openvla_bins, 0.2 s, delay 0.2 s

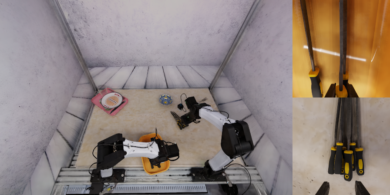R 284 178 911, -11 48 87, 88 -37 31, 32. L 68 392 784, 0 56 83, 97 -19 13, 13. Camera 888, -1 -66 -75

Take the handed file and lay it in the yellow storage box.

128 128 128 128 128 128 96 128 128 128 128 128 128 0
